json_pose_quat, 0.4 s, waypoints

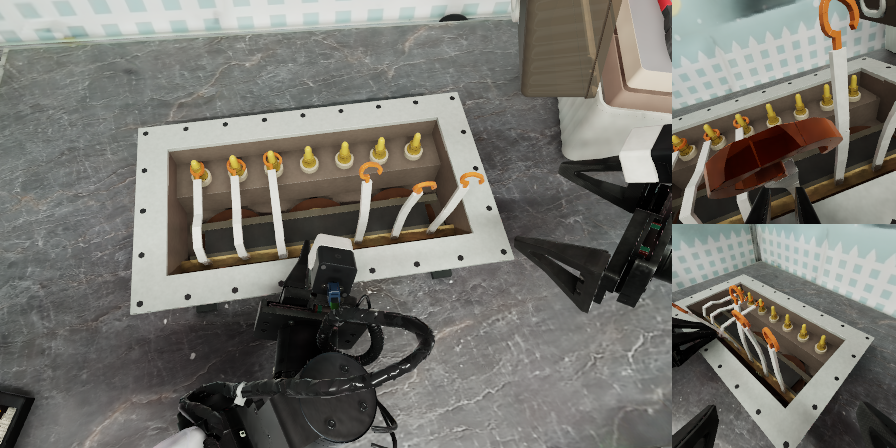R 268 -196 208, 62 70 -35, 74 -67 -1, 93. L 273 27 121, 97 -12 -20, -17 -96 -23, 16. Camera 102 23 565, 42 -5 -91, -9 -100 1
{"right": {"position": [0.268, -0.196, 0.208], "rotation": [0.237, -0.751, -0.332, -0.519], "gripper": 0.093}, "left": {"position": [0.273, 0.027, 0.121], "rotation": [0.035, -0.761, 0.139, -0.632], "gripper": 0.016}}

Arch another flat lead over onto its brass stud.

{"right": {"rotation": [0.238, -0.751, -0.332, -0.518]}, "left": {"position": [0.275, 0.017, 0.147], "rotation": [-0.008, -0.743, 0.105, -0.661], "gripper": 0.000}}
